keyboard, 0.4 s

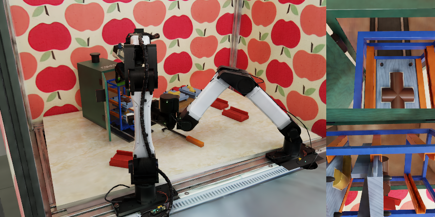R -101 496 1160, -70 0 71, 0 -100 0, 36. L -168 383 1192, -50 71 50, 71 0 70, 46. Camera 632, 0 40 92, 100 0 0

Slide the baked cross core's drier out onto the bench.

R> a7 f1 w7 L> x16
